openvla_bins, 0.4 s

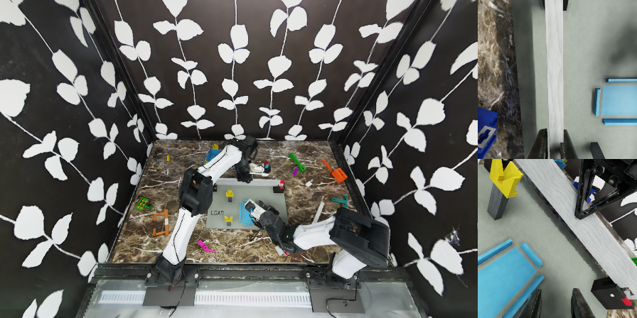R 89 209 867, -30 -40 87, 67 -74 -11, 25. L 43 103 926, 23 63 74, -1 77 -64, 10. Camera 883, 1 -63 -77

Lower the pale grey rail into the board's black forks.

128 128 128 128 128 128 67 128 131 132 128 129 127 0
